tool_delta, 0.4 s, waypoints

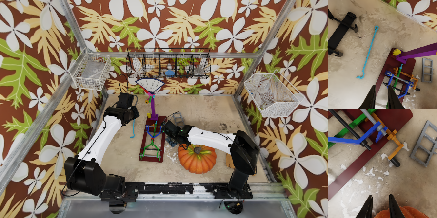R 59 784 398, -10 89 45, 76 -23 61, 24. L -187 654 482, 0 81 59, 91 -25 34, 18. Camera 881, 0 78 63, 100 0 0

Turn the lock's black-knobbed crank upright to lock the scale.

R513514515512500469499 L527485562502497532501
